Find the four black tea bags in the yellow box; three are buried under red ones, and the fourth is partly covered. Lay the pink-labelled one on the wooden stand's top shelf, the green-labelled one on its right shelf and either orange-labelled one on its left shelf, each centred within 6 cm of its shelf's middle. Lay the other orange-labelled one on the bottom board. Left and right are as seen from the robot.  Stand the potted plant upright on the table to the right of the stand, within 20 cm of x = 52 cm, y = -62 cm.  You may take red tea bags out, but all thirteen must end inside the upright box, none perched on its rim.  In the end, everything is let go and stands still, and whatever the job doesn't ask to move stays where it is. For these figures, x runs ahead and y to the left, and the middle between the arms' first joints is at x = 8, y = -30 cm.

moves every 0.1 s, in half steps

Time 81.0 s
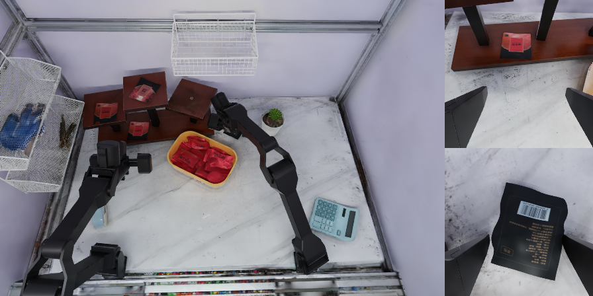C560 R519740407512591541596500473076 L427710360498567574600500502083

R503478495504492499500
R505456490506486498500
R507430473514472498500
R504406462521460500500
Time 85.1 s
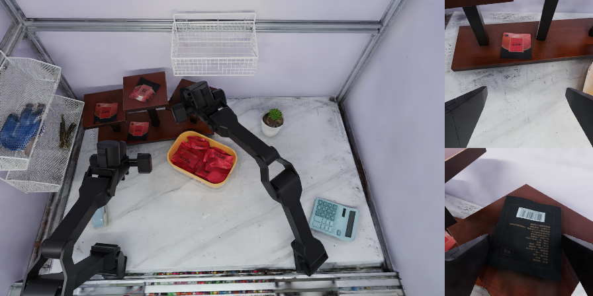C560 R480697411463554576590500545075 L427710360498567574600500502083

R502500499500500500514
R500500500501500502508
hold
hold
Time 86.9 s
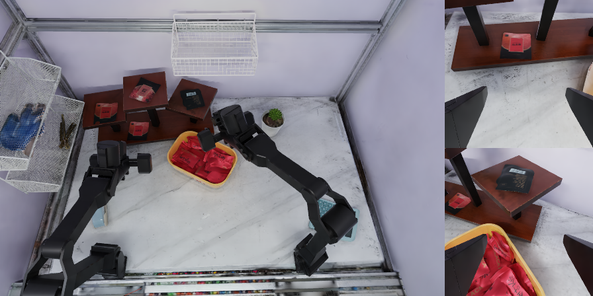C560 R502691381460559570587500549081 L427710360498567574600500502083

hold
hold
hold
hold
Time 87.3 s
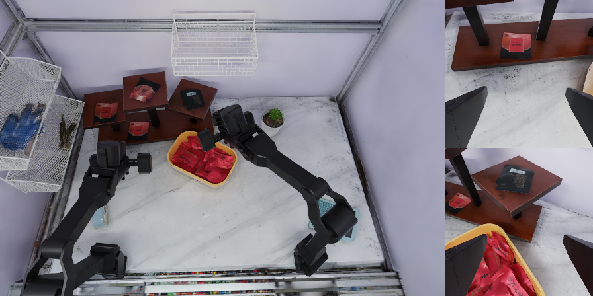C560 R502691381460559570587500549081 L427710360498567574600500502083

hold
hold
hold
hold
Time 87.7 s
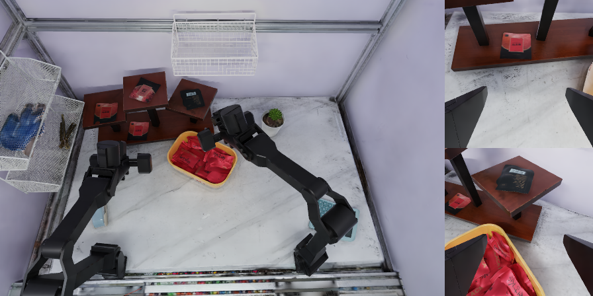C560 R502691381460559570587500549081 L427710360498567574600500502083

hold
hold
hold
hold
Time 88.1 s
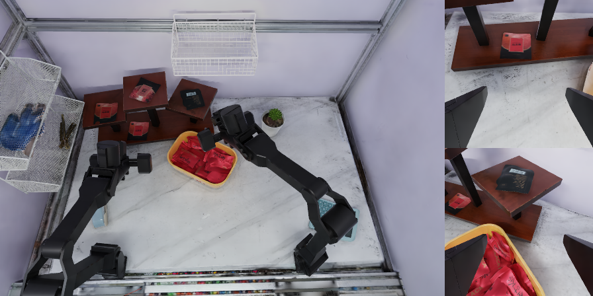C560 R502691381460559570587500549081 L427710360498567574600500502083

done
